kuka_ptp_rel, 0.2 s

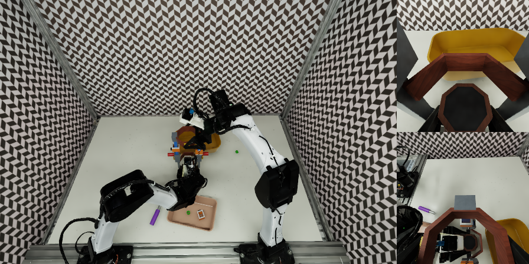R joints 22 109 112 -62 -50 -52, 357 -11 288, -1 84 -55, 100 0 -2, 85. L joints -58 121 54 35 -55 -26, 357 -7 58, 95 2 -32, 2 -100 0, 52. Camera -114 -56 892, 63 0 -77, -1 -100 -1

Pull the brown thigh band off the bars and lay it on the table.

R: PTP_REL {A1 -0.02, A2 0.86, A3 3.72, A4 -2.29, A5 -0.20, A6 -0.12}
R: GRIP(43.2)
L: PTP_REL {A1 0.00, A2 -0.07, A3 0.03, A4 0.02, A5 -0.09, A6 -0.12}
L: GRIP(10.5)
